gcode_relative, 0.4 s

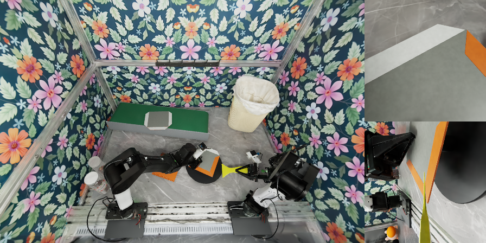R 151 -261 132, 25 90 -37, 0 -38 -92, 7. L 252 -80 89, 41 -68 -61, -86 -52 0, 0. Camera -146 42 898, 64 -2 -77, -2 -100 1

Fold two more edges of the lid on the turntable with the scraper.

T1 G91 G1 X29.7 Y-22.5 Z-1.5 A0.0 B0.3 C-2.4 S0.0
T2 G91 G1 X10.2 Y-13.2 Z1.7 A-0.7 B-0.9 C0.4 S0.0
